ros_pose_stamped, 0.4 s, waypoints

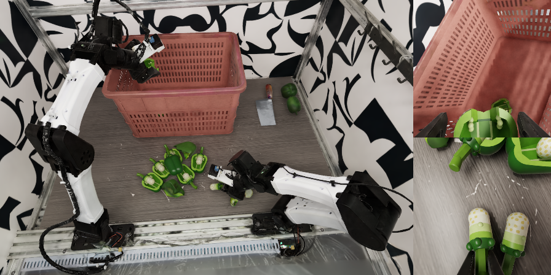R 138 -122 34, 21 50 -84, 93 -38 0, 14. L 485 108 338, 60 -50 -63, -80 -40 -45, 76. Camera -186 -45 841, 57 -3 -82, -7 -100 -2
right_pose: {position: {x: 0.1379, y: -0.1223, z: 0.0338}, orientation: {x: -0.796, y: -0.536, z: -0.234, w: 0.156}}
right_gripper: {position: 0.0144}
left_pose: {position: {x: 0.4851, y: 0.1079, z: 0.3384}, orientation: {x: 0.715, y: -0.549, z: 0.432, w: 0.015}}
left_gripper: {position: 0.0759}

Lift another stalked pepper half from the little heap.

right_pose: {position: {x: 0.1317, y: -0.1353, z: 0.0176}, orientation: {x: -0.805, y: -0.537, z: -0.210, w: 0.138}}
right_gripper: {position: 0.0261}
left_pose: {position: {x: 0.4852, y: 0.1079, z: 0.3384}, orientation: {x: 0.717, y: -0.550, z: 0.429, w: 0.017}}
left_gripper: {position: 0.0936}
